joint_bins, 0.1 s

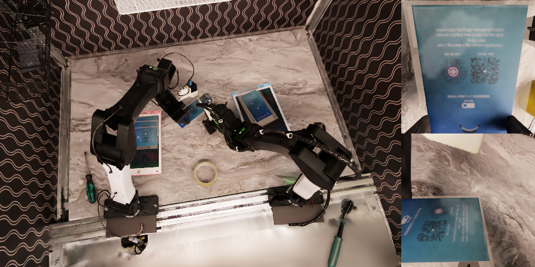R joints 47 101 47 17 10 6, 333 5 72, 67 44 -60, 57 -82 2, 0. L joints -22 118 92 -69 27 31, 318 97 82, -24 -39 -89, -73 -53 43, 75. Camera -25 36 918, 31 -1 -95, -7 -100 -2

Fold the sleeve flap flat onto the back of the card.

128 114 120 121 128 129 0 128 128 128 128 128 128 171
